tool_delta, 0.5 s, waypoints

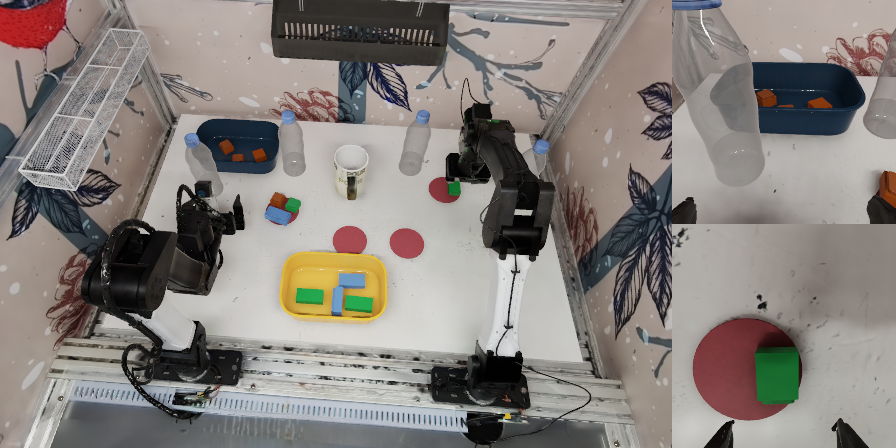R 343 878 688, 5 97 24, 100 -4 -8, 54. L -280 830 586, -2 22 98, 100 2 1, 91. Camera 946, 1 85 53, 100 -1 0

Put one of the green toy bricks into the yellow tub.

R511498498504504499501 L500500500500500500500
